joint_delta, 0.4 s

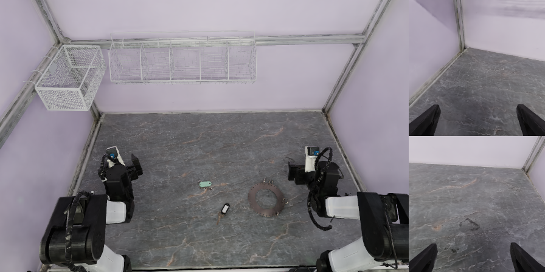R joints -4 88 21 41 -3 -4, 381 -325 87, 91 -2 -42, 0 -100 5, 90. L joints 3 89 20 54 -17 -5, 386 365 124, 91 32 -26, 33 -94 1, 90. Camera -119 62 871, 64 -1 -77, -2 -100 0

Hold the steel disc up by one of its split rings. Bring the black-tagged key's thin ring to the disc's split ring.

R550468495460564536439 L478420499368533570439
